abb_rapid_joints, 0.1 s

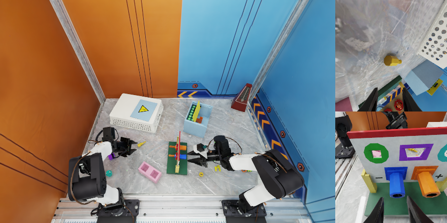R joints 22 90 24 28 -59 -32, 223 -57 93, 6 95 -31, 100 -6 -1, 36. L joints 11 86 40 -23 39 -67, 305 260 62, 41 -56 -72, 81 -14 57, 38. Camera -127 61 900, 64 0 -77, 0 -100 0
T_ROB_R: MoveAbsJ [22.1,90.2,24.0,28.4,-59.0,-31.9], vmax, fine, tool0;
T_ROB_R: g_MoveTo 36.4;
T_ROB_L: MoveAbsJ [11.3,86.3,40.0,-22.5,39.0,-67.0], vmax, fine, tool0;
T_ROB_L: g_MoveTo 37.7;

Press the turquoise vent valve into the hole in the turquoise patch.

T_ROB_R: g_MoveTo 36.9;
T_ROB_L: MoveAbsJ [14.5,83.8,41.5,-33.2,27.6,-72.3], vmax, fine, tool0;
T_ROB_L: g_MoveTo 37.5;
